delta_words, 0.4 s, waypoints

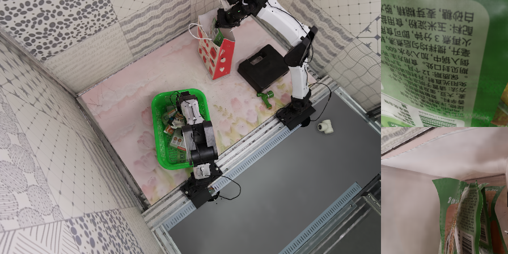R 133 775 736, -43 84 32, 89 35 28, 11. L 18 997 278, 10 96 -28, 35 23 91, 55. Camera 1033, 1 95 31, 100 -1 0

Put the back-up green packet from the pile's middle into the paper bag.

R right 12 up 46 near 28 tipaway 4 ccw 6 tipright 1 open 19 L right 5 up 5 away 10 tipnear 4 ccw 1 tipleft 1 close 55
